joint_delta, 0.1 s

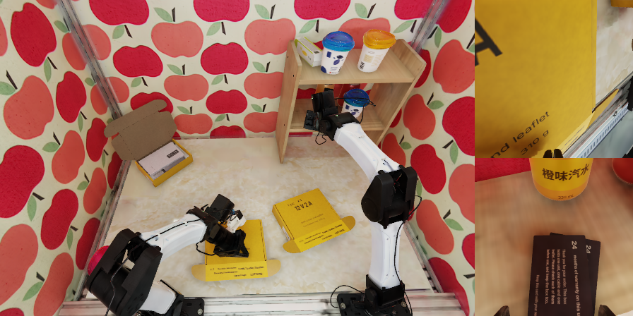R joints 14 123 120 -38 23 21, 582 -225 245, 76 -22 -61, -28 -96 -1, 61. L joints -34 81 39 -33 38 -27, 150 75 70, -19 -62 -76, -14 -75 65, 0. Camera -132 100 888, 64 -1 -77, -3 -100 -1

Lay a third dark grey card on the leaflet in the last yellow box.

R495517526503509471501 L510478541449494515500
